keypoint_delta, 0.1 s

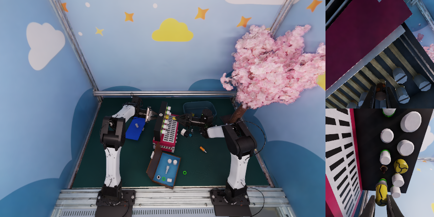R 100 740 543, -97 4 23, -5 -100 -3, 18. L -11 739 560, 98 15 -9, 17 -65 75, 16. Camera 903, 1 76 65, 100 -1 0

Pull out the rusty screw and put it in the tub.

R508496511507494516508530523 L470500496498510504505490524
